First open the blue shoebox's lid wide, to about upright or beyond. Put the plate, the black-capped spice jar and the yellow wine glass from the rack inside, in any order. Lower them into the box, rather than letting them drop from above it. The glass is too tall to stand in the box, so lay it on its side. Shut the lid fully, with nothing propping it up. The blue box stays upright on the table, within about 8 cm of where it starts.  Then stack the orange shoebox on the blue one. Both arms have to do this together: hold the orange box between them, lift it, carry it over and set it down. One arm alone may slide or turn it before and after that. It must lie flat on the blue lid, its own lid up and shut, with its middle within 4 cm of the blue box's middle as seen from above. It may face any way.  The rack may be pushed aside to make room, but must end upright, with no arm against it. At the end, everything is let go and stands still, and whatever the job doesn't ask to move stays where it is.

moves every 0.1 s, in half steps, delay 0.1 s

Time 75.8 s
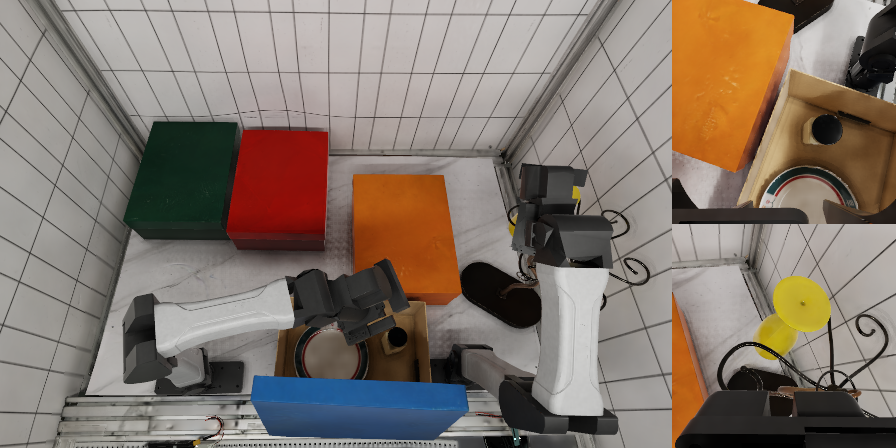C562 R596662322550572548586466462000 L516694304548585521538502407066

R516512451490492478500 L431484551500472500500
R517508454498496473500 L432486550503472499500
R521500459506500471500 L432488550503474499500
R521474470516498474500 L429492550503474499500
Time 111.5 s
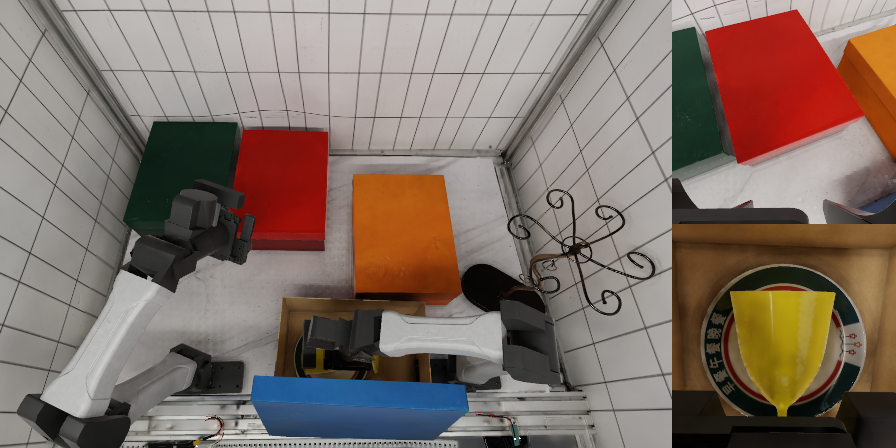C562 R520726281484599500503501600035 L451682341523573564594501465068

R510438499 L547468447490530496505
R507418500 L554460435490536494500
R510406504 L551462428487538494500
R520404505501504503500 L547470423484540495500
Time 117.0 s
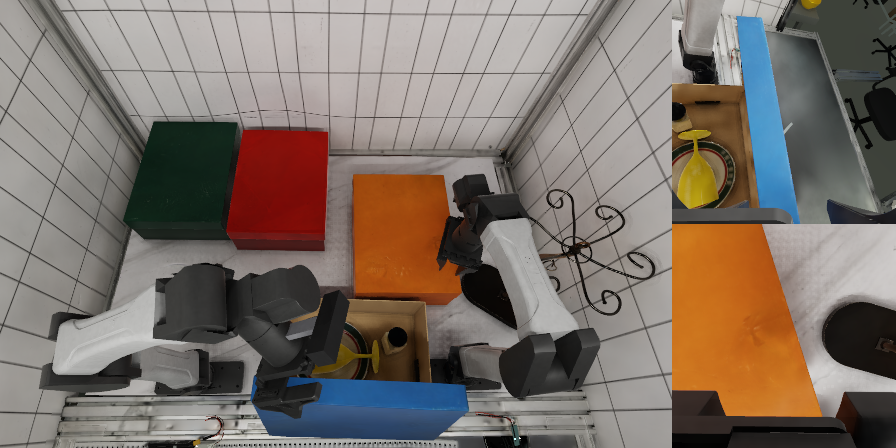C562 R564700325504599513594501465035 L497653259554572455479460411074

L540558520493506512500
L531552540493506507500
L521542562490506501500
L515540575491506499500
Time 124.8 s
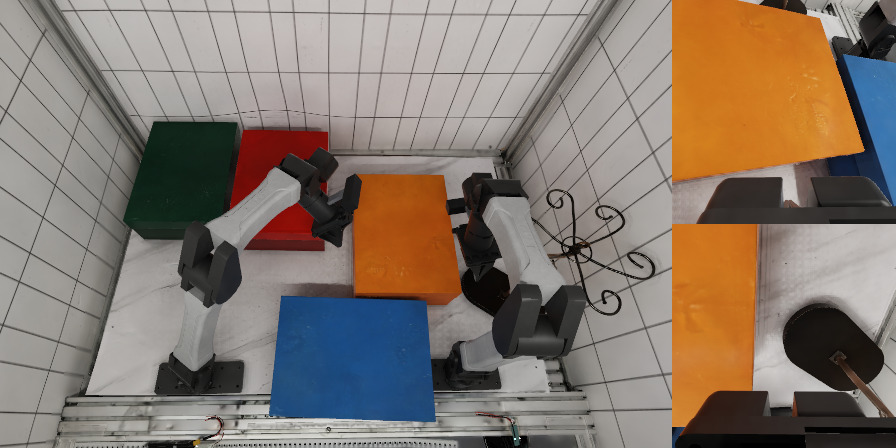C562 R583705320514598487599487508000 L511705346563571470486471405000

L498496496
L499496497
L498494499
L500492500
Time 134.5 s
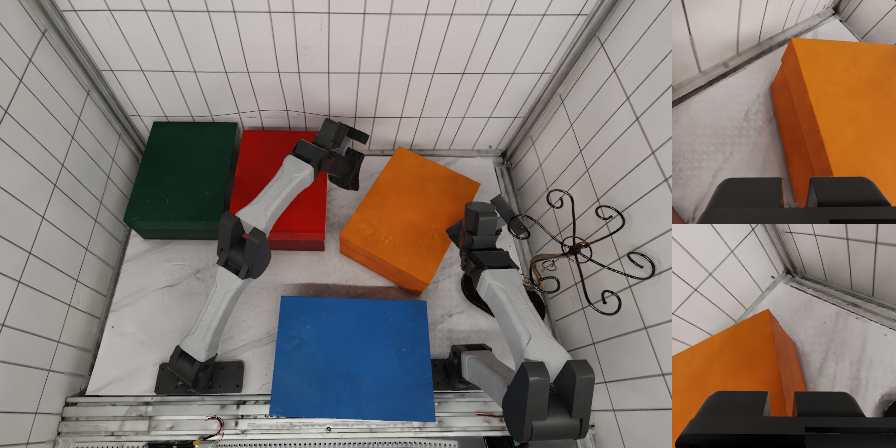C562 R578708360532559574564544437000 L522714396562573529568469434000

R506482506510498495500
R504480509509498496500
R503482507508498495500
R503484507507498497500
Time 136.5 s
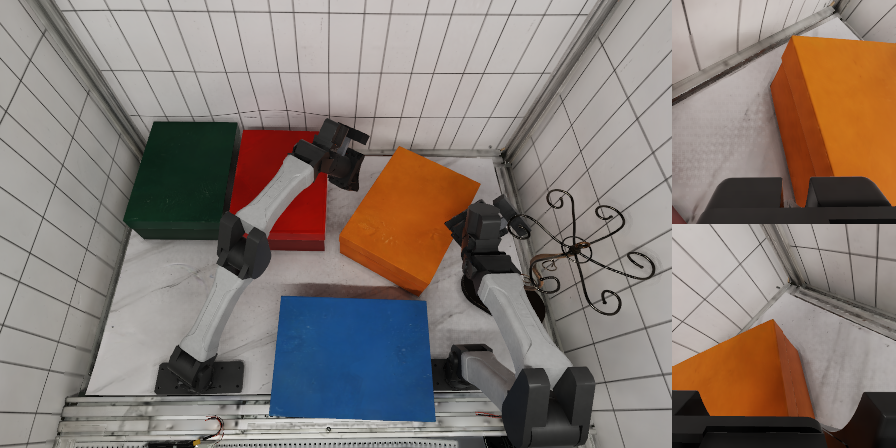C562 R579705361533554577565546440057 L522714396561574529568469434000

R498502499499500502505
hold
hold
hold
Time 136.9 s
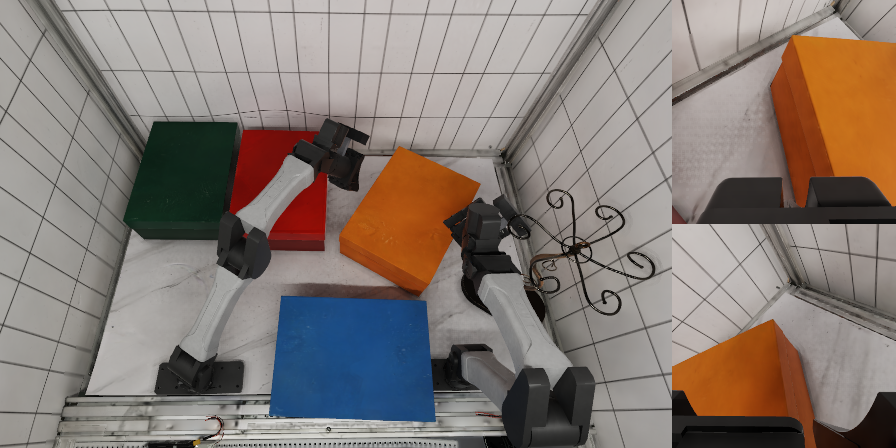C562 R579705361533554577565546440058 L522714396561574529568469434000

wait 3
R497508498506506509500 L506510499497504498500
R496514495512512519500 L509522494494506499500
R492516498515510518500 L515534491490508496500
R491506506517504515500 L517550487488510497500
R492488516520500510500 L515556488487508499500
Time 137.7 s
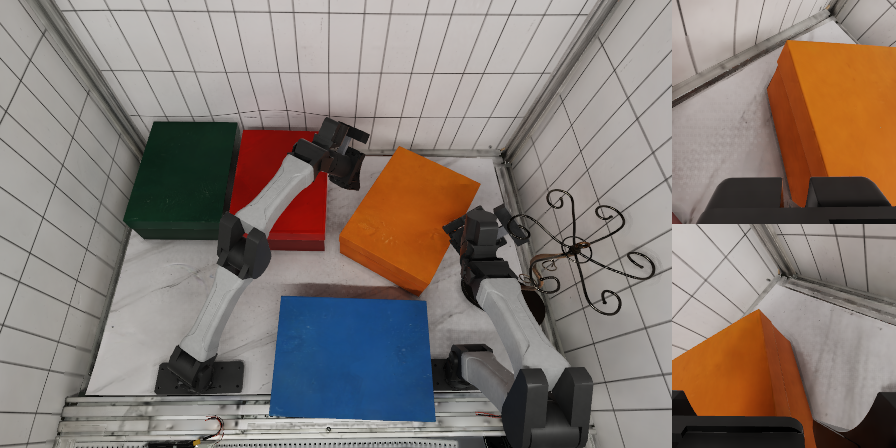C562 R578711359533557575559550437058 L523713396564572528566467433000

R492484521518496504500 L517560484487508499500
R492486521515494502500 L520552482488510497500
R491490518513494501500 L523544481489510495500
R492492516510494499500 L525546482490508496500
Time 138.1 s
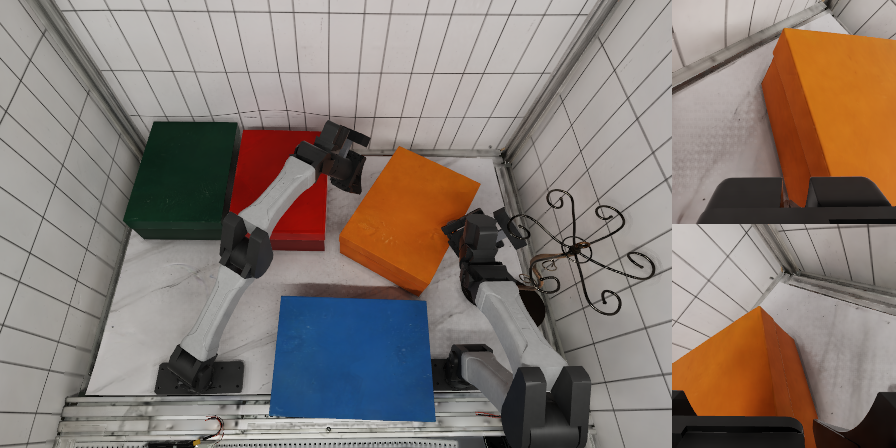C562 R577711360530554578559555440058 L524717394565572523564464432000

R493494515508494498500 L527542483490508496500
R493494515507494500500 L528538485493508496500
R492496514506492499500 L528534485493508496500
R493498512506492499500 L527530486494508494500
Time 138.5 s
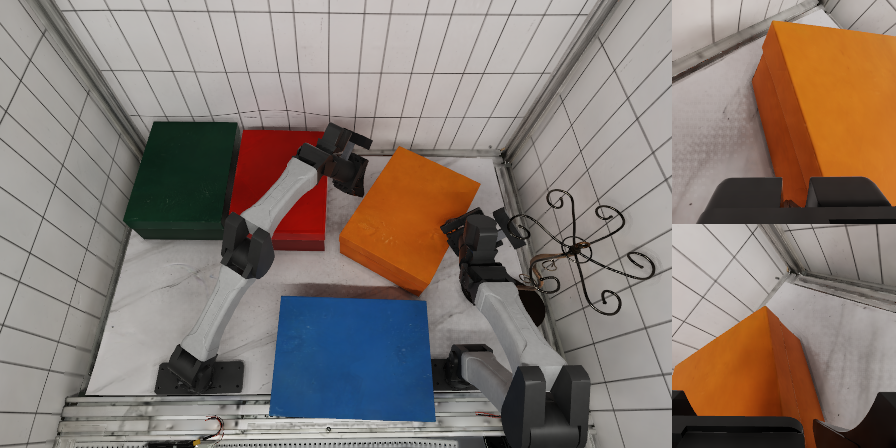C562 R576711361528553580559556442058 L526717393567571521562462431000

R495498511504494498500 L522530490493506496500
R498498511504496498500 L518532494495504497500
R499498509 L514534497494502499500
R499496509 L512532496494502499500
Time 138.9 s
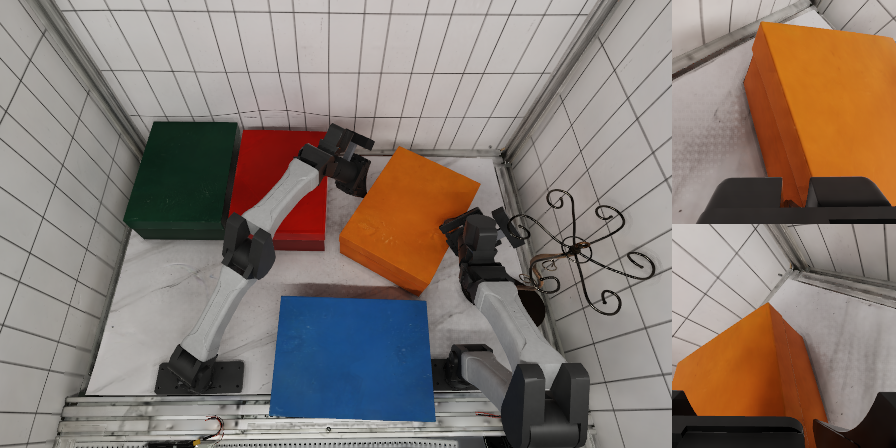C562 R576711361526553580559557443058 L528717392568570520560461430000

R500494507505498496500 L512532496494502499500
R501496506 L512534496494502499500
R501498503 L509530496
L509520496
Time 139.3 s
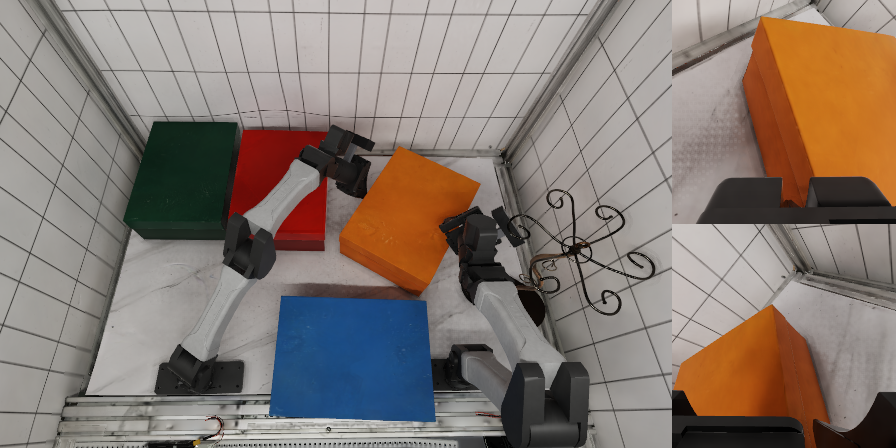C562 R576710362526552582560557444058 L528720392569571518560459431000

L506506499
L503492502
L502486504
L501486506
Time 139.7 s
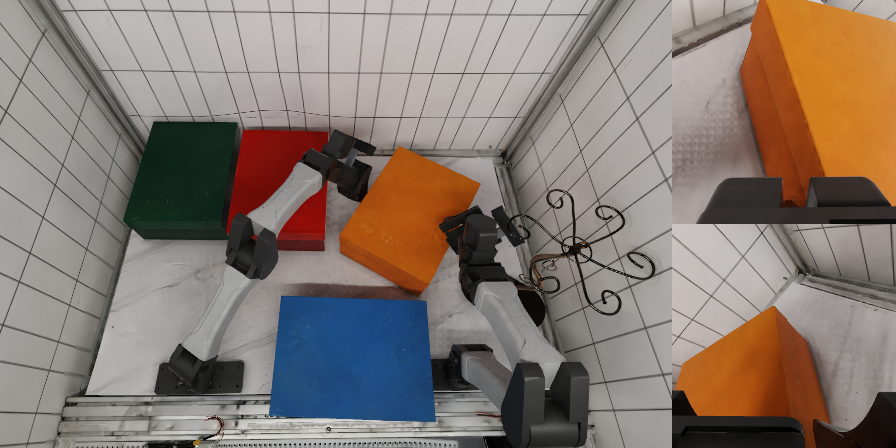C562 R576710362526551582561557445058 L529723391569571516559458431000

L500488504
L499490502
L497496501
L498496499
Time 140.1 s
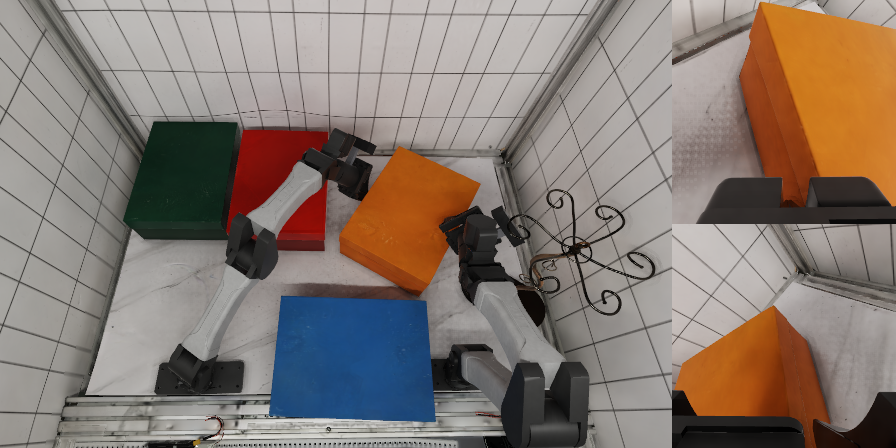C562 R576710362526551582561557445058 L529722392569570517559458431000

L497498498
L497498498
L497498498
L498496499
L497492501
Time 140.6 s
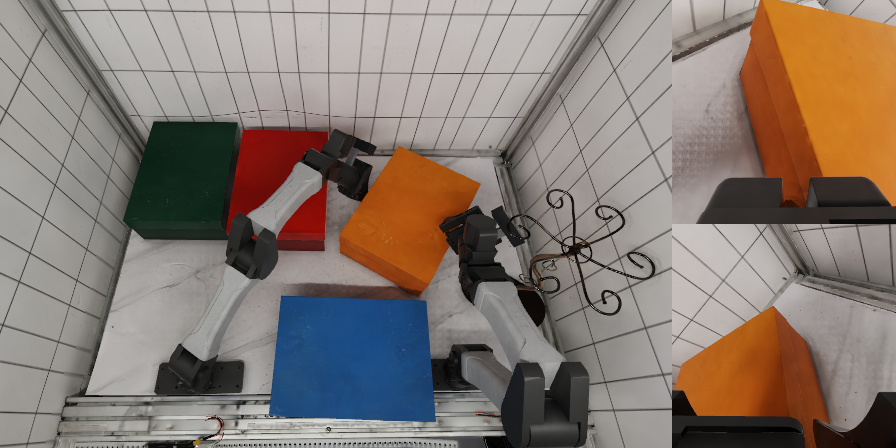C562 R576710362527551582561557445058 L529723391569571516559458431000

L499490502
L499490502
R496500502499498502495 L504488498501502498508
R491498504501496503495 L507488493
R491498504501496503495 L510488492
R491494504502496504495 L510488492
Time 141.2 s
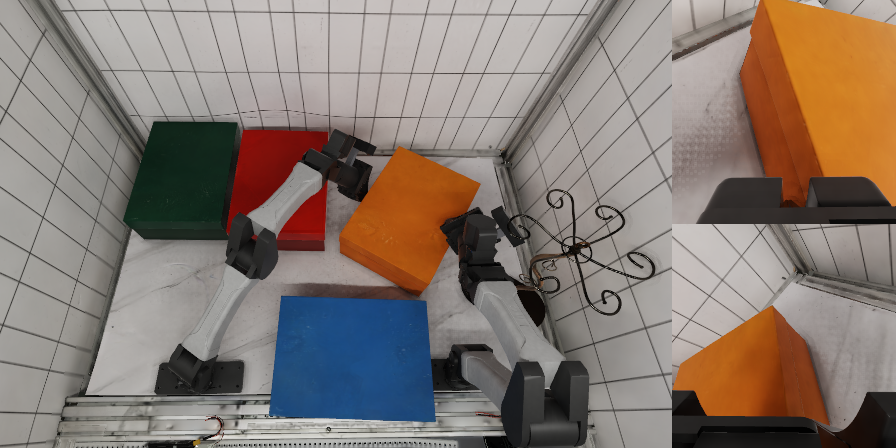C562 R576711362527551581561557444052 L529723391569571516559458431000

R492494505502496504495 L510490492
R492494505502496504495 L507490493
R491494504502496504495 L507490493
R491494504502496504495 L507490493
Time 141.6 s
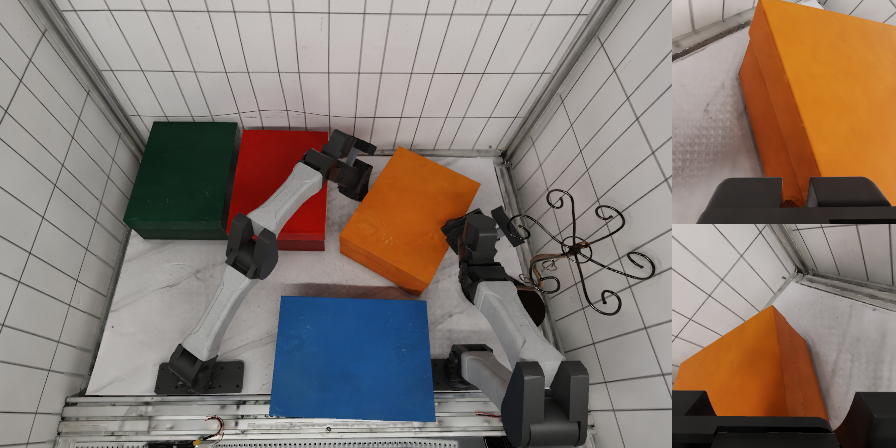C562 R576710363526551582561558445039 L529722391569571516559458431000

R494498501499498502495 L509490494
R497498501500498500495 L508492495
R497498501500498500495 L508494495
R497498501500498500495 L508494495
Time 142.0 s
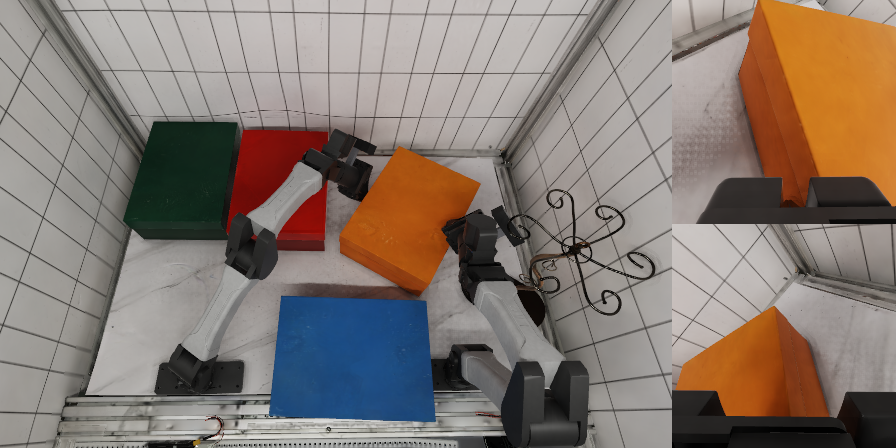C562 R576710363526551582561558445034 L529722391569571517559458431000

R497498501499498502495 L508494495
R496500500499498502495 L508494495
R496500500499498502495 L508496495
R496500500499498502495 L508494495
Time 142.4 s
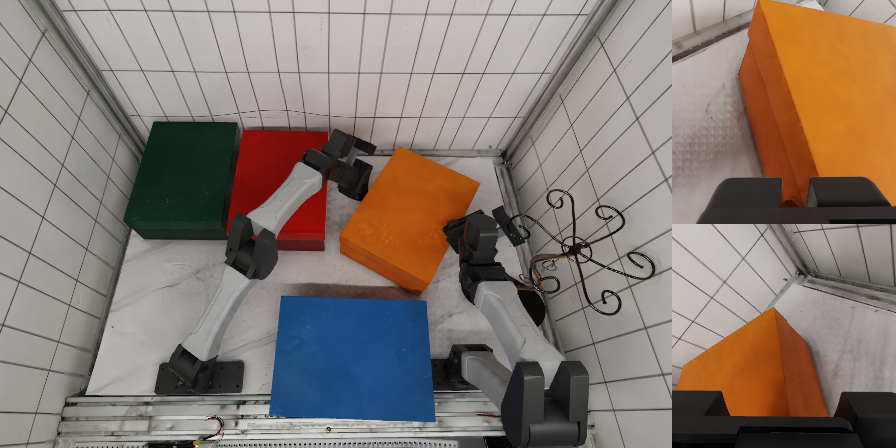C562 R576710363527550582560558445031 L529722391569571517560459431000

R496500500499498502508 L506494494
R494500499 L506496494
R494502499 L506496494
R494502499 L506496494
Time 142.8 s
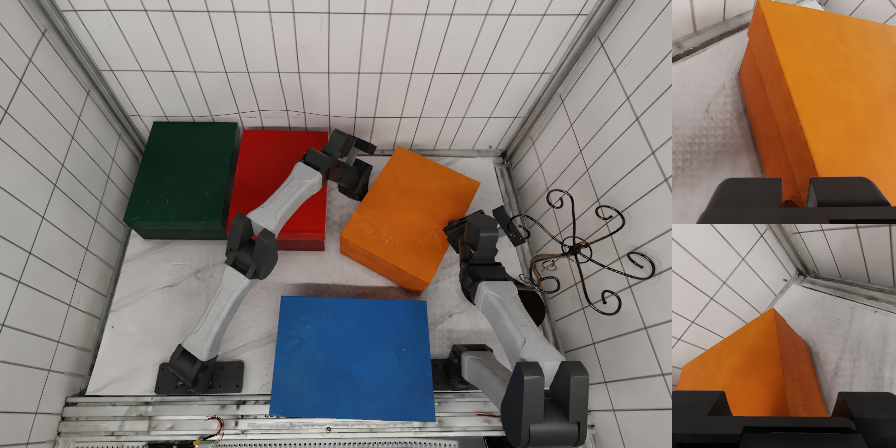C562 R576710363527550582560558445030 L529722391569571517560459431000

R487492506503494502500 L518482490500506493500
R478480512509492505500 L531468484500510488500
R477468519509490505500 L527452486502510485500
R475456522510490504500 L526442488504512482500
R466442528511486505500 L514444485500512481500
R462430535514482504500 L504434486500512481500
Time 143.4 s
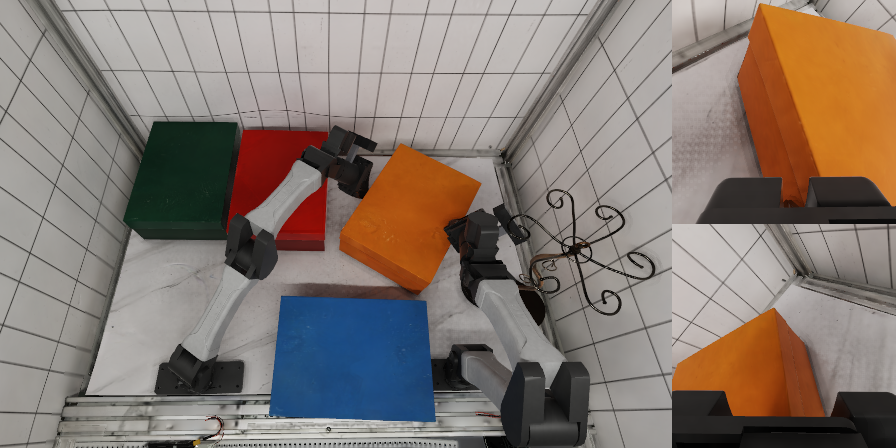C562 R576707363527552581561556444030 L529717392569570519559460430000

R450426542516476505500 L487432483497514482500
R441430546515472507500 L472436480494516482500
R432440545512466507500 L463448472492516483500
R429448543509462508500 L461458469491518485500
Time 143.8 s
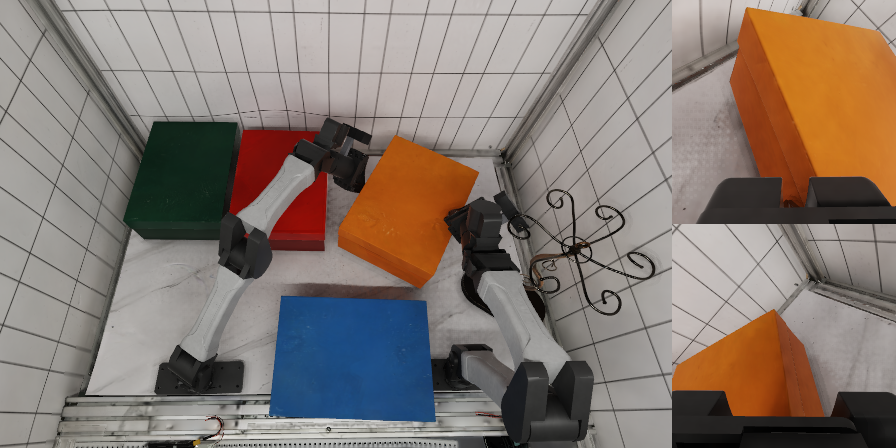C562 R572701368521551583565556449030 L523709391571568518557458430000

R432444538506462509500 L466460463491518485500
R437436534507462507500 L473452467494518482500
R439430526507462507500 L476448462494518482500
R441428520506462509500 L477444460495518481500
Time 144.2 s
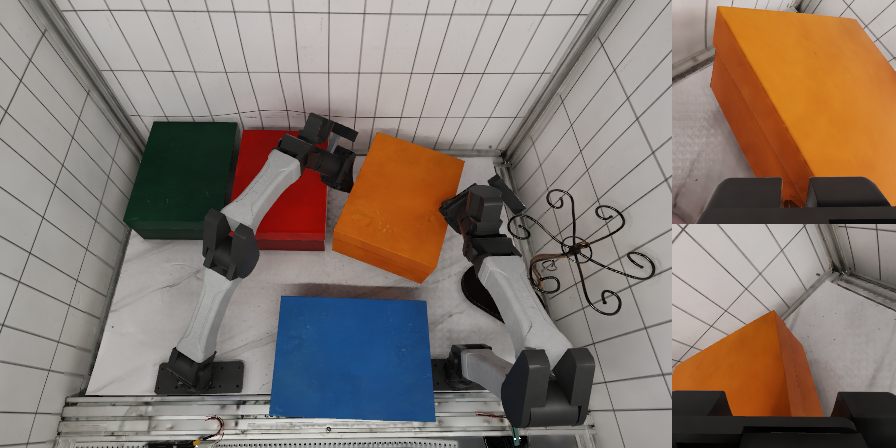C562 R568695371511554584571555456030 L516704388573566514554455429000

R442432511505464510500 L481444458495516481500
R444436503505464510500 L483446455495516481500
R448442494504466512500 L487448452495516481500
R450446486503468514500 L491450450495516481500
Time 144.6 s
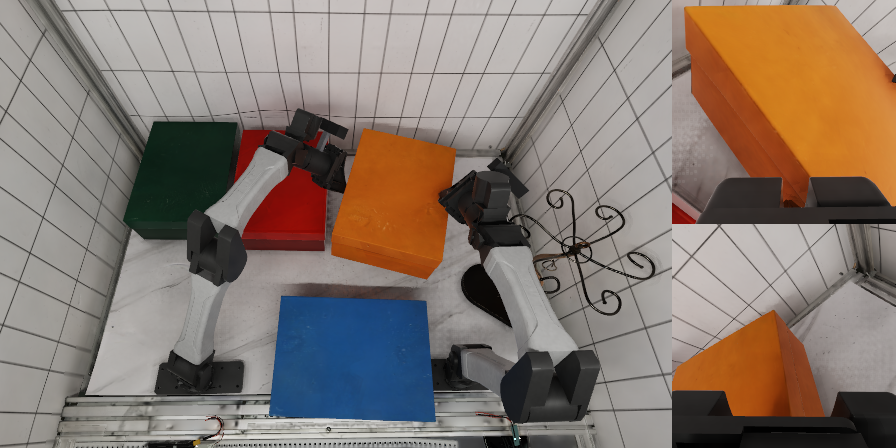C562 R565688371503554584575555462030 L513697382576564511551453428000

R450446479503468514500 L492454448496516479500
R449442473505468515500 L492454448498514480500
R448438466505468515500 L492456448498514480500
R450432462505468515500 L493452454503514480500
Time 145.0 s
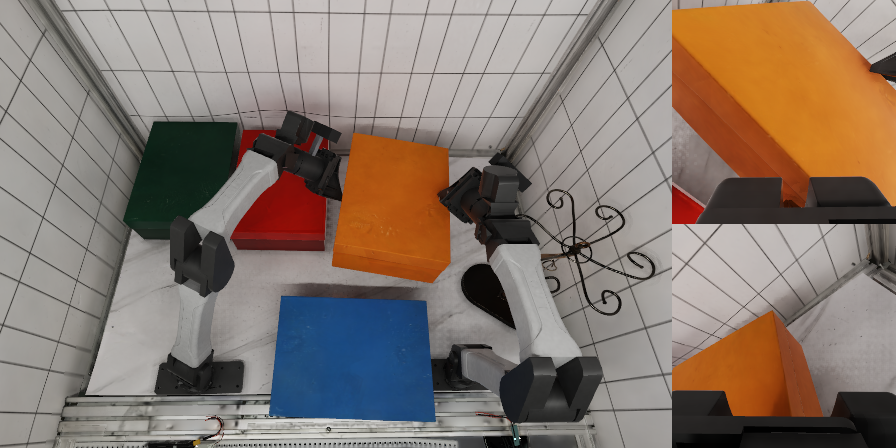C562 R562683366493558581577555467030 L509691371578562506546448428000

R451432458505468515500 L493454454504512479500
R450436455505468515500 L493458454505512480500
R450444448501468514500 L491464454504510482500
R451448446499470513500 L493468458506510483500
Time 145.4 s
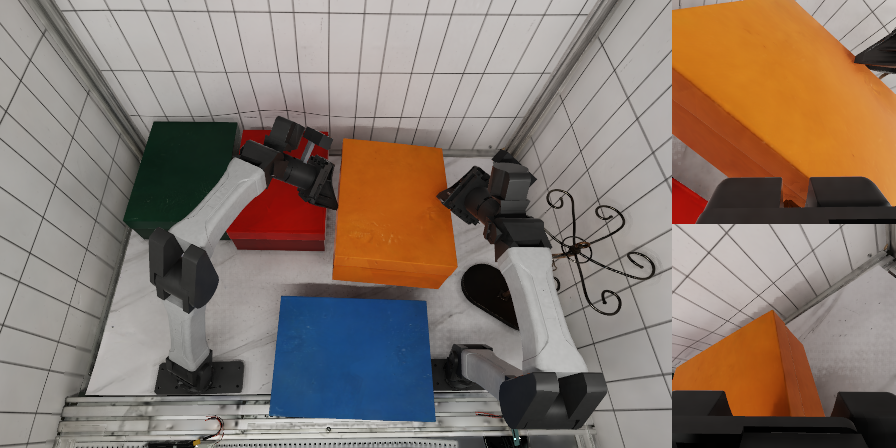C562 R560678361485559579578557472030 L506685362581559503542446427000

R450450444499472513500 L492472460508510484500
R451454442499472513500 L491476457507510485500
R452458437498472511500 L490480456508508486500
R452460437498472511500 L490482456508508486500
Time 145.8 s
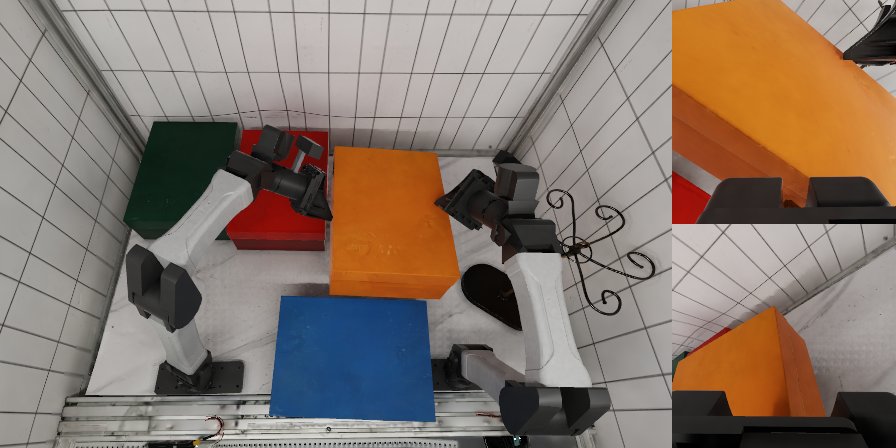C562 R556674353477563574578557476030 L503681352583556501538445426000

R450462436496472510500 L488486455508506486500
R450466436495474511500 L487488459507506488500
R451468435495474511500 L486494458507506488500
R452470433495474511500 L487494459506506490500
